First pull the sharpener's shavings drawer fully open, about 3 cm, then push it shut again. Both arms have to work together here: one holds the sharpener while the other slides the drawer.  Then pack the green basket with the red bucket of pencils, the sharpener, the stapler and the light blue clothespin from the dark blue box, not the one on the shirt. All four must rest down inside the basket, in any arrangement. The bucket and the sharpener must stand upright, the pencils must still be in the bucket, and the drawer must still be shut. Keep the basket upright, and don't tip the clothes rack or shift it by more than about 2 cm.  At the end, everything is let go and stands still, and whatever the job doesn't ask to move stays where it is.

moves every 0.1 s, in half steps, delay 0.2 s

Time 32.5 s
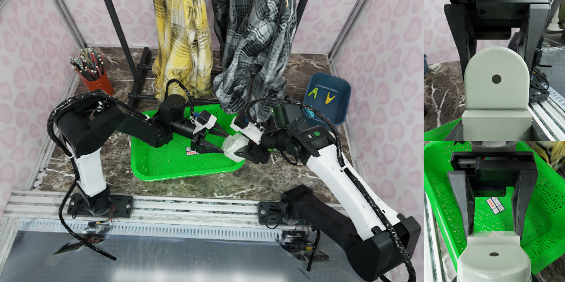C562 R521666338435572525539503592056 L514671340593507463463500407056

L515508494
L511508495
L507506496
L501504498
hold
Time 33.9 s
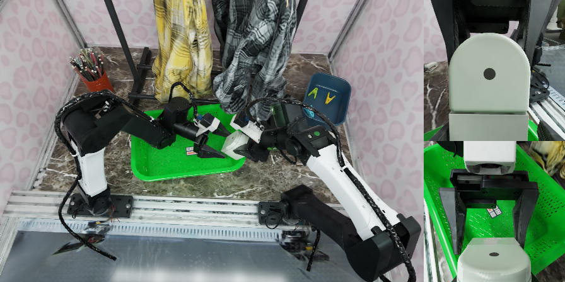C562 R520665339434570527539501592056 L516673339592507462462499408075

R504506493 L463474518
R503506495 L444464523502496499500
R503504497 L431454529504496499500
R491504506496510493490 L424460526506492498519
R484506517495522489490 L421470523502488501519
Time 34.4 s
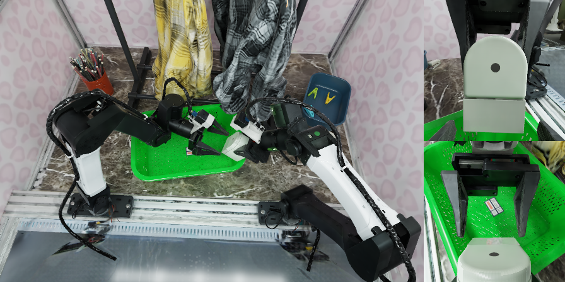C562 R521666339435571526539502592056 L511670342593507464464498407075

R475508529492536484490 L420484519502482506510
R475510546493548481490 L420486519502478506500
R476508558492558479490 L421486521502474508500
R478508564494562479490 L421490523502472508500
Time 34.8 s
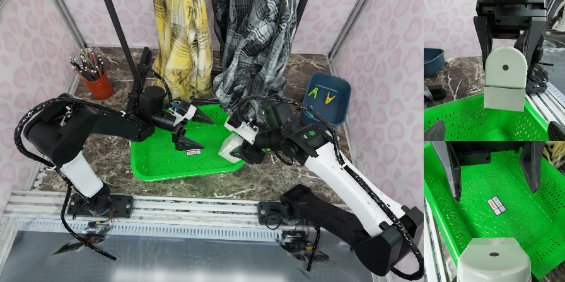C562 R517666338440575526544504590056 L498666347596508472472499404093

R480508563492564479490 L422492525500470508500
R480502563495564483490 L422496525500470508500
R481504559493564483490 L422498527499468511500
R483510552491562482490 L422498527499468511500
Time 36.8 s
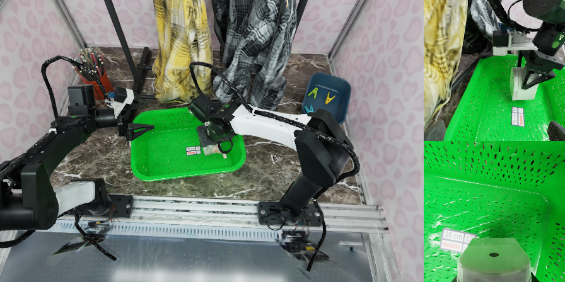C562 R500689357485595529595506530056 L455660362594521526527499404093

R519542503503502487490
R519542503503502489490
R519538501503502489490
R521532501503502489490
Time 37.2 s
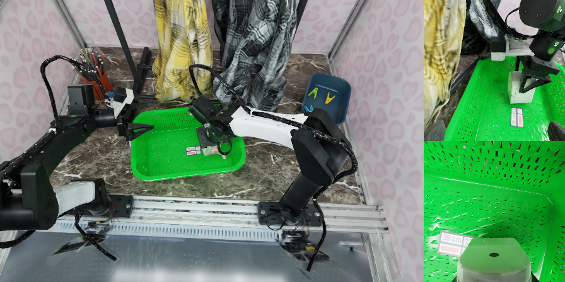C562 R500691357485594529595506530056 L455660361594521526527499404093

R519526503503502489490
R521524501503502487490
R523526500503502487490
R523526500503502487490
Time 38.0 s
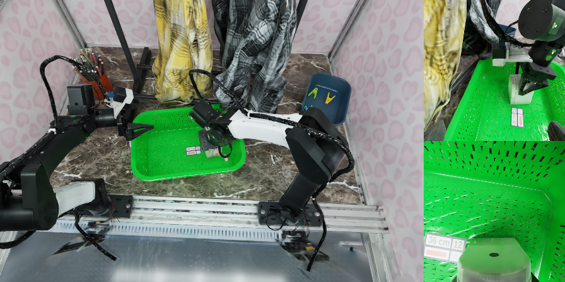C562 R502696357489595530596502529056 L455660361594521526527499404093

hold
hold
hold
hold
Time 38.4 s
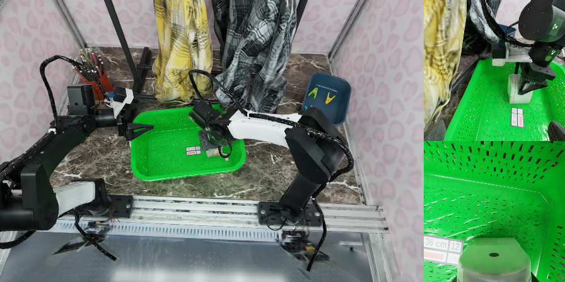C562 R502696358490594531596501529056 L455660361594521526527499404093

R501502498500500500515
R501502498500500500515
R501502498498500501514
hold
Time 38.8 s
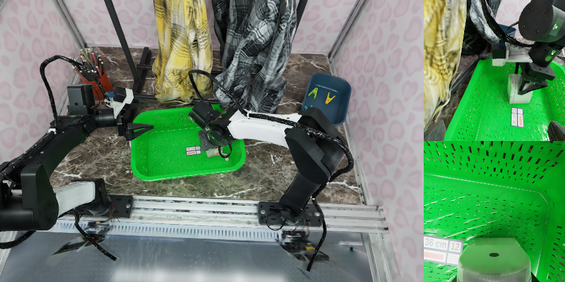C562 R502696358490594532596501528063 L455660361594521526527499404093

hold
hold
R499472498 L483504507500492500500
R499442498 L463506510500482500500
R498436499 L463506510500484500500
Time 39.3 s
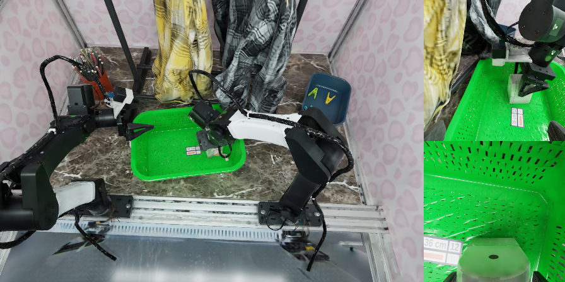C562 R502696358490594531596500528070 L455660361594521527527499404093

R505416497503498503500 L458514505498482501500
R520408489502496501500 L453522504494480500500
R521412486 L455524504494480500500
R540428479502494499500 L450526505495476497500
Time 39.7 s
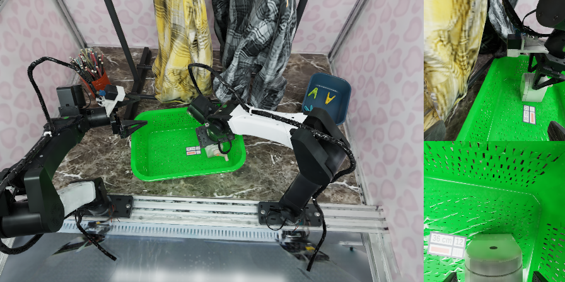C562 R502690358491595531596500528070 L449658364591520536536502407093

R563450471503490495500 L442528507495474497500
R583470461502486493500 L430530517495468497500
R593482459502486491500 L429528521498466499500
R593490459504484491500 L432532524498466499500
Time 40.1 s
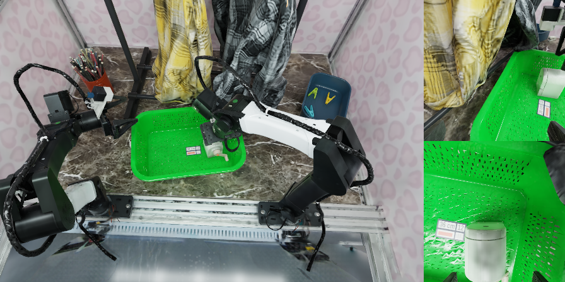C562 R506680355490594532595500530070 L439661367584521550550501414093

R589492460504484491500 L431534529498466499500
R587494460504482493500 L429536536498464499500
R587494462504482493500 L426538542496460499500
R585494463504482493500 L427540546496458499500
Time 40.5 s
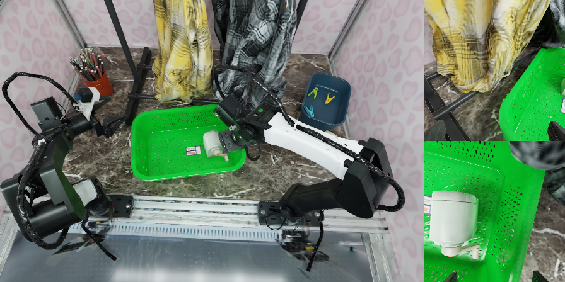C562 R522678348492594533594496535070 L426664371572520566567501426093

R584496459502480491500 L426538549498458501500
R585500461502480491500 L423538552501456502500
R585504463502478491500 L421538554501454504500
R584506467500478492500 L421534554503454503500
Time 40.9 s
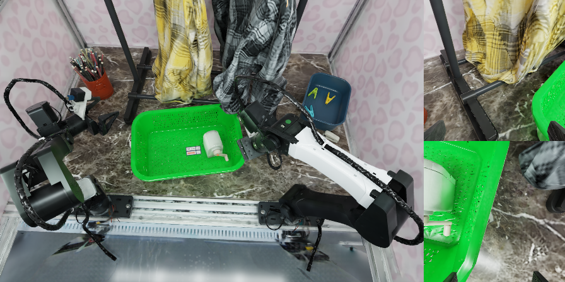C562 R534677344493593535592492538070 L417669377561521576578499438093

R583508472500474492500 L419530555503452503500
R580510481500472492496 L417530553505452505500
R577512486500468492500 L417528553505450505500
R569514496502464493494 L421530552505450505500
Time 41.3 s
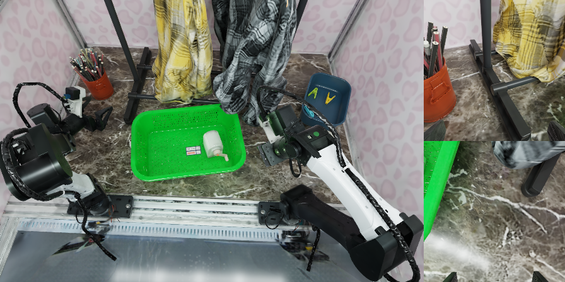C562 R552678340497593538591487540069 L405676386543522587590497456093

R566514505503460495500 L423530552505452505500
R560514515505458497494 L432534557505454505500
R555512529510456497500 L442534563507458504500
R554512539514456496494 L455532566510462506500
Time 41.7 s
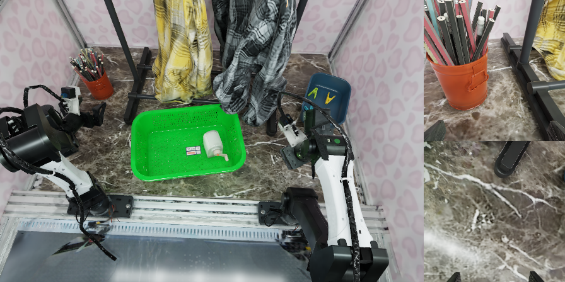C562 R568680338500593536589484542062 L394684393524525594597497476093

R557512545515458496500 L465530561512466507500
R560508548517460495495 L474512542512474507500
R565504551519464495500 L477494523512480505500
R568500554521466492494 L480480510510484506500
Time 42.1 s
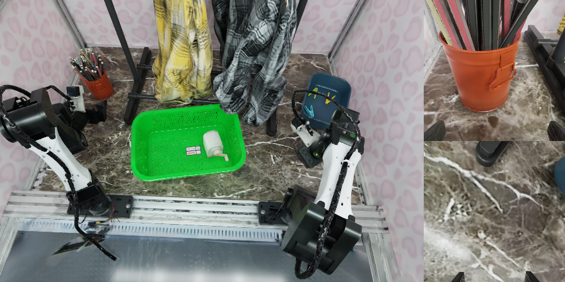C562 R580684341498594535585483550056 L390693402511526596599498489093

R575492557525468491500 L485484506507488504500
R578486560526470489494 L488490503505492503500
R582488559526472489500 L493490504504494501500
R579492557524472489494 L497492503504496501500
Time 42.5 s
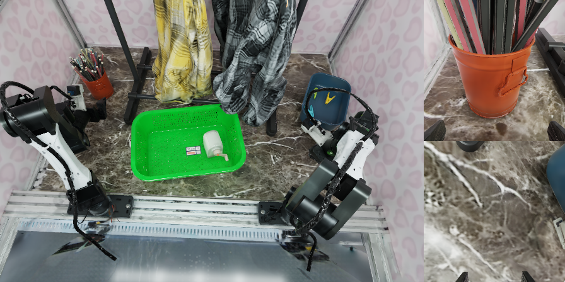C562 R591689345494593535580483558049 L388693404506524597600500494093

R580494553522474490500
R555488543519478493500
R548486539519480493500 L501504498
R543484536517482495500 L501506498
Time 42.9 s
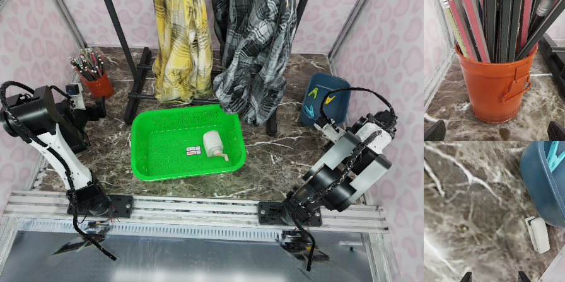C562 R605691351494592539574478563043 L387691404504521598600501496093

R544488534516484498500 L501508498
R534490528514486498500 L503508497
R528488526514488498493 L501508498
R523488523514488498493 L501508498
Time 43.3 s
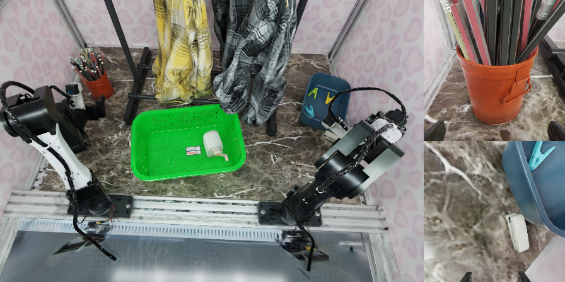C562 R611692354494591541570475566043 L387691404504521598600501496093

R522488521512490499500 L501508498
R520488520512492499500 L501506498
R517486518512492499500 L501504498
R517486518513492501500
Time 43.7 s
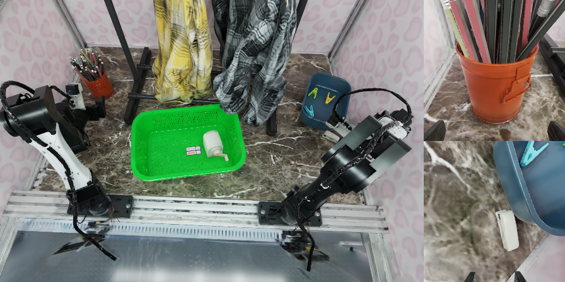C562 R616693356494590543567472568036 L387691404504521598600501496093

R517488518511492501500
R513488517511492501500
R508488514511494501500
R503486512509494502500
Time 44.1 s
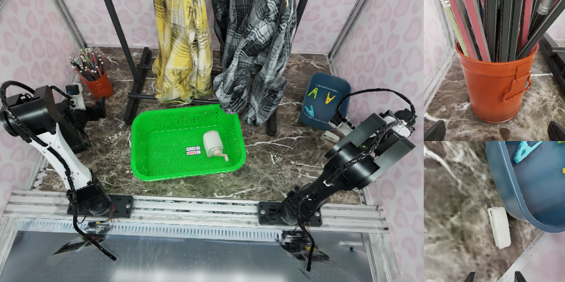C562 R619693357494590544566470569036 L387692404504521598600501496093

R501486512509496502500
R501486512509496502500
R499486511509496502500
R500488508507496502500
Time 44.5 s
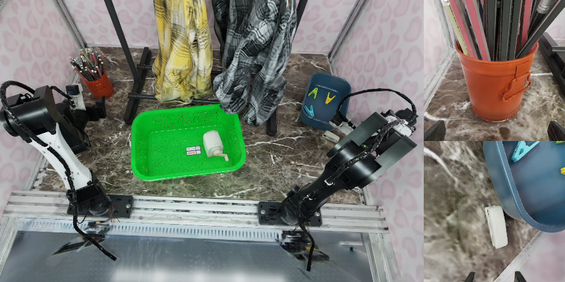C562 R620693358494589545565470569036 L387692404504522598600501496093

R499492504505498503500
R499496502
R496500499
R495502497
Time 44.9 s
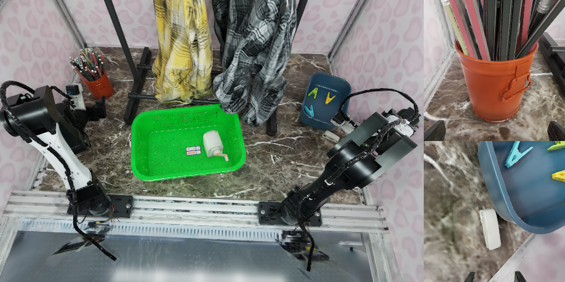C562 R620691359494588548564467569036 L387692404504522598600501496093

hold
hold
hold
hold
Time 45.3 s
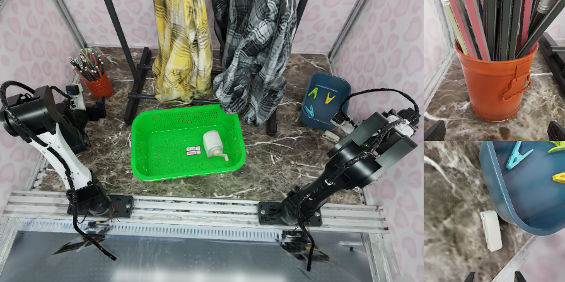C562 R620691359492587548565468569036 L387692404504522598600501496093

R498518509
R495534520
R493550529
R491556529
R494546522
R499538519
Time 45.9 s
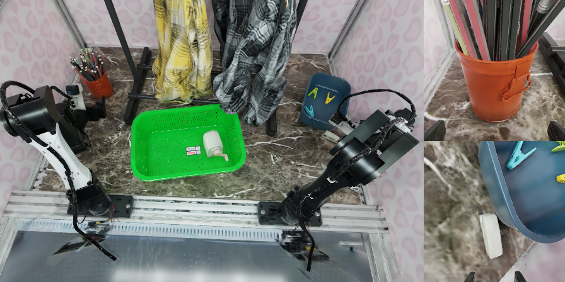C562 R619696362491587548564468570036 L387692404504522598600501496093

R500532516
R500532515
R499530511
R500524506
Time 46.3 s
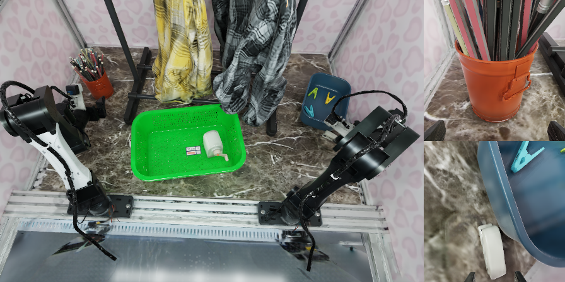C562 R618700365490587548564469570036 L387692404504522598600501496093

R499524504
R497526503
R495530503
R495528503
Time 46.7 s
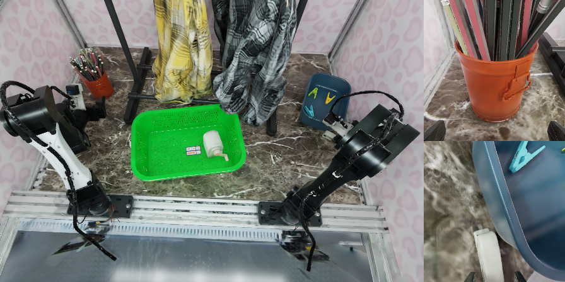C562 R619703366491587549564468569036 L387692404504522598600501496093

R496522501
R496516499
R497514497
R495514495
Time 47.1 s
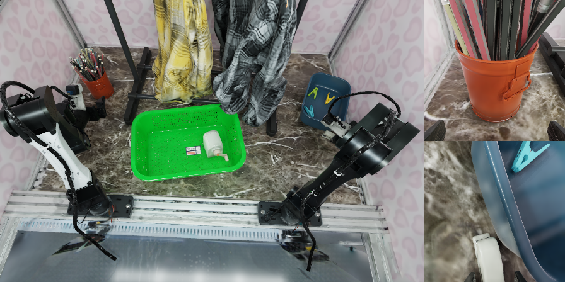C562 R618705367491587549564468569036 L387692404504522598600501496093

R495514495495502497464
R495514495495502497464
R497510495496502499482
R496510493496502499482
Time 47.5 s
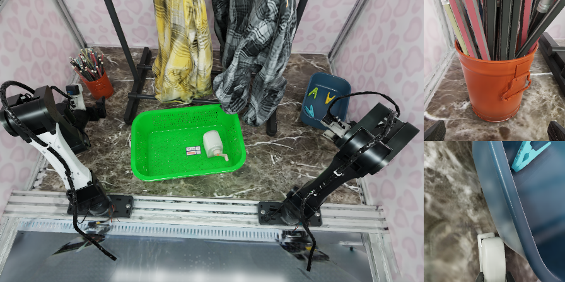C562 R618705368492587549564467569019 L387692404504522598600500496093

R494510493496500501482
R494510493
R494510493
R494510493
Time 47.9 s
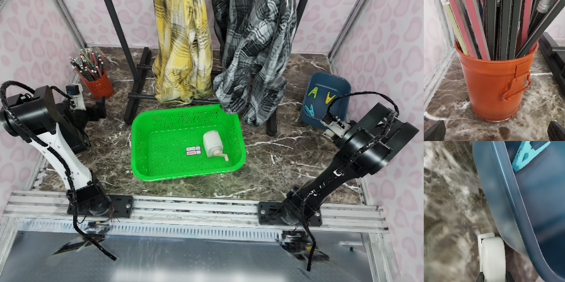C562 R618705368492587549565467569019 L387692404504522598600500496093

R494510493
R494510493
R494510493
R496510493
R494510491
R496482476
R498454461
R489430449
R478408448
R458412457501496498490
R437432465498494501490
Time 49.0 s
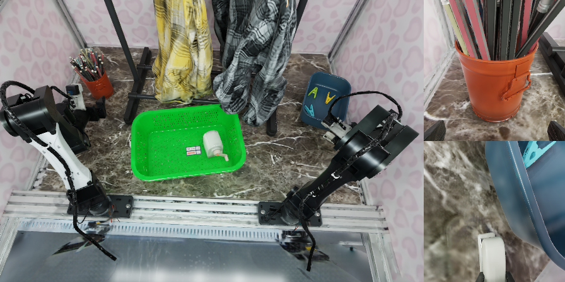C562 R617701363492588547566470569019 L387692404504522598600500496093

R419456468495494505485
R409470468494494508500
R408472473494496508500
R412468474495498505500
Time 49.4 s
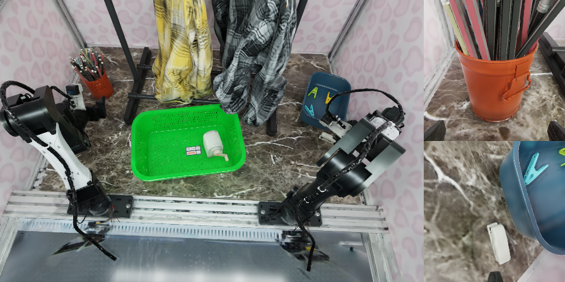C562 R609692359492588546564469571000 L387692404504522598600500496093

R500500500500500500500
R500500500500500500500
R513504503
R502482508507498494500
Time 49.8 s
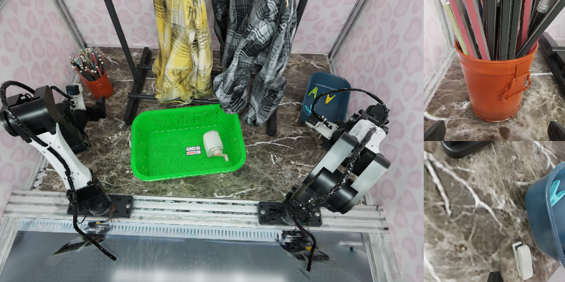C562 R598690356488590543563473573000 L387692404504522598600500496093

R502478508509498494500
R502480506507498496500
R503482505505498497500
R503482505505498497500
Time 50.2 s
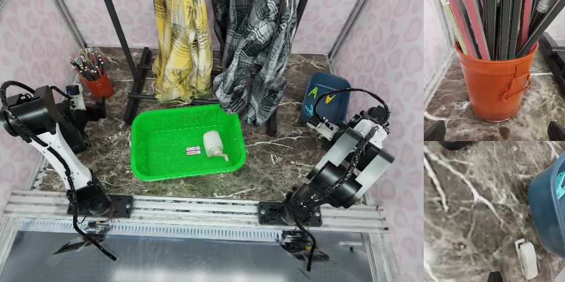C562 R599692356488590542563474573000 L387692404504522598600500496093

R503484505505498497500
R503484505505498497500
R503488505
R503492503
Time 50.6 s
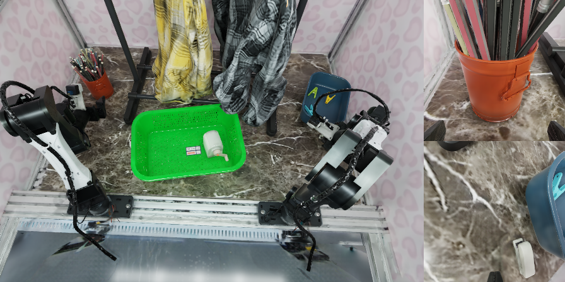C562 R599691356489590543563473573000 L387692404504522598600500496093

R501494504
R499496502
hold
hold
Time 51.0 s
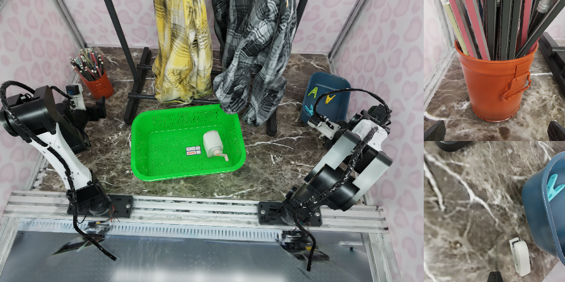C562 R599690356490589544562471573000 L387692404504522598600500496093

hold
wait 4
R519504507499502502536
R537508515498504507536
R558514524494504510523
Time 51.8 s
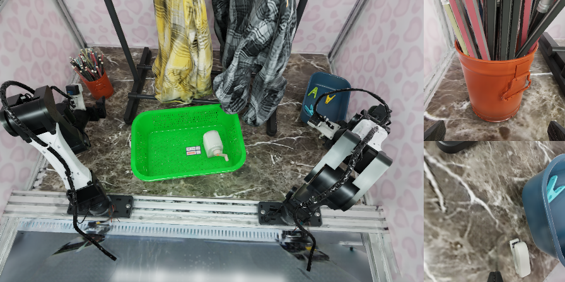C562 R599690356489589544562472573000 L387692404504522598600500496093

R568524523491506515500
R566528524491506515500
R561530521492506517500
R536524511493504514500
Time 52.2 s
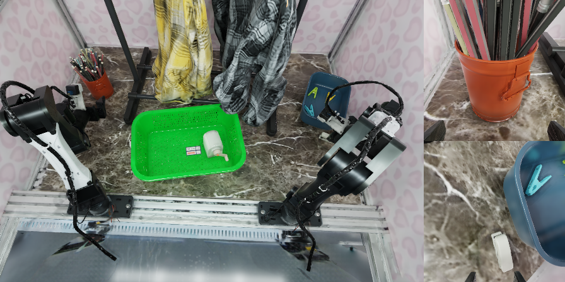C562 R607690361487589544564474572035 L387692404504522598600500496093

R515536509493502512500
R496546507494502510500
R492550510494502508500
R495550512495502505500
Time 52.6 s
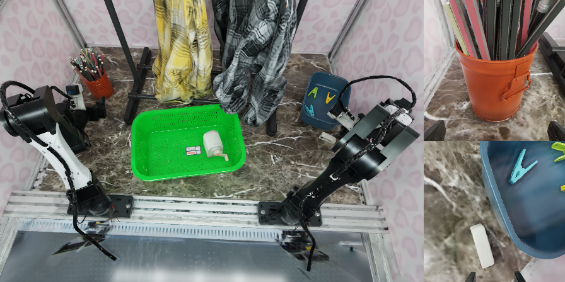C562 R616693365484589542568479571035 L387692404504522598600500496093

R490546511497502505500
R489546507495504505500
R490542501495504505500
R489540499493504506500
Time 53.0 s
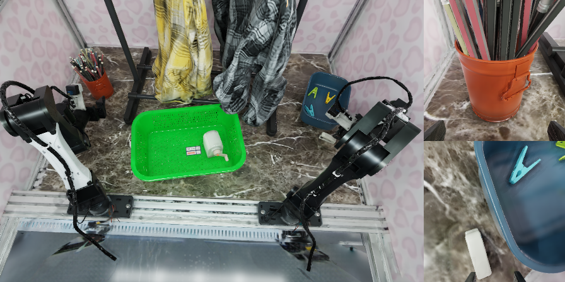C562 R616696367484589542567478571035 L387692404504522598600500496093

R487542499493504506500
R487544499493504506500
R485546498494504508500
R488542495493504506500
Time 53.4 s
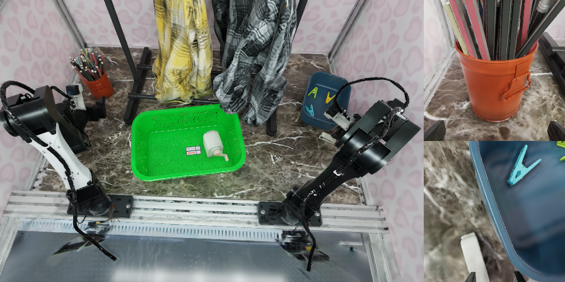C562 R616698368484589543567478571035 L387692404504522598600500496093

R490536494493504506500
R490530492493504506500
R487530491493504506500
R489530490493504506500
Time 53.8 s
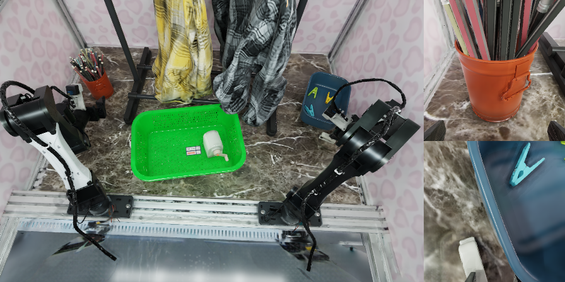C562 R616700369484589543567478571035 L387692404504522598600500496093

R487530489491504506500
R489524490493502506500
R492522492493502506500
R494518491495500503500
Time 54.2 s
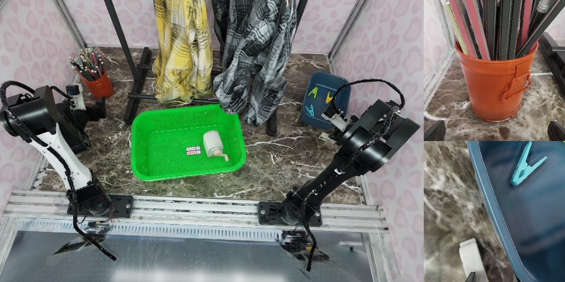C562 R616701369484589543568478570035 L387692404504522598600500496093

R494514491495500503500
R494514491495500503500
R497490497496500501500
R499468502
R498462499
R498458494494500502500
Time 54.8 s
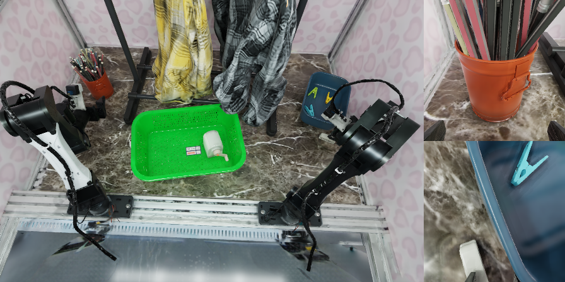C562 R615702369483589543568479570035 L387692404504522598600500496093

R498468486
R499470482
R505478486
R506484492502500493500
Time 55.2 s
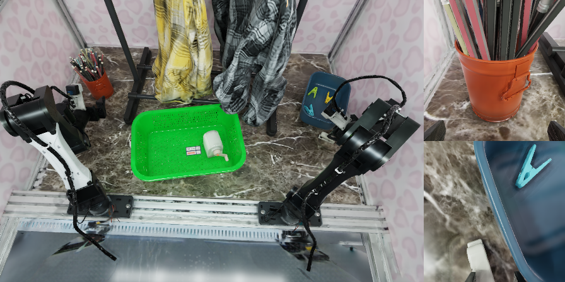C562 R614700368479589540569485571035 L387692404504522598600500496093

R507492494502500493500
R508498498504500493500
R513494501504498491500
R514496505504498491500
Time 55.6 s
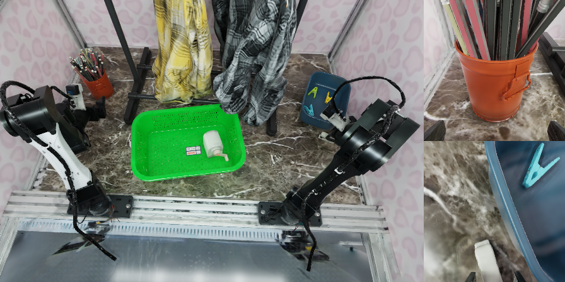C562 R612701367478590539569486571035 L387692404504522598600500496093

R514498507504498493500
R512502505504500493500
R511508503502500493500
R509512502
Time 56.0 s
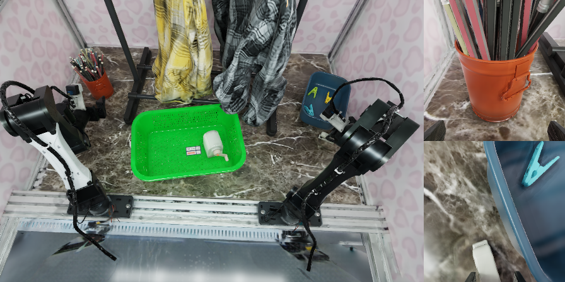C562 R613702368480589540569484571035 L387692404504522598600500496093

R511508503
R511502501
R511498501
R511496501
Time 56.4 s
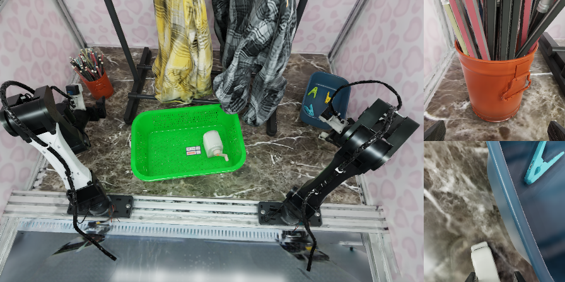C562 R613704368480589540569483571035 L387692404504522598600500496093

R508496500
R508496500
R508496500
R506496500
